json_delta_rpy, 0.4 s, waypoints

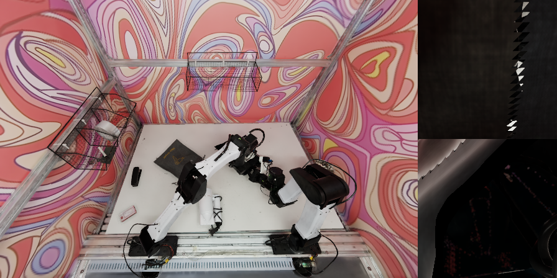R 350 -158 29, 76 55 -36, 20 -72 -67, 0. L 328 -94 75, 6 -13 -99, -82 -57 3, 50. Camera -60 62 799, 64 0 -77, -1 -100 -1

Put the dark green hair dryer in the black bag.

{"right": {"position": {"x": 4.4, "y": -0.1, "z": 5.8}, "rotation": {"roll": 0.3, "pitch": -1.7, "yaw": -0.6}}, "left": {"position": {"x": -2.0, "y": 0.9, "z": -0.8}, "rotation": {"roll": 0.8, "pitch": 0.1, "yaw": -0.8}, "grip": 0.08}}
